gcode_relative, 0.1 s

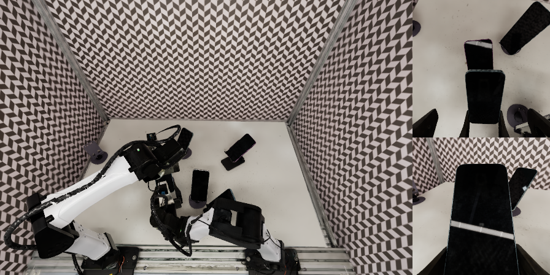R 238 117 120, 95 26 -15, 27 -96 -1, 71. L 274 129 244, 56 18 -81, 28 -96 -3, 98. Camera -96 -47 869, 63 0 -78, 1 -100 1

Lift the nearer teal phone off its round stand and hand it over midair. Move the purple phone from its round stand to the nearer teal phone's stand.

T1 G91 G1 X0.1 Y0.5 Z0.7 A0.0 B0.0 C0.0 S60.3
T2 G91 G1 X0.0 Y0.0 Z0.0 A-0.1 B-0.1 C0.1 S97.7
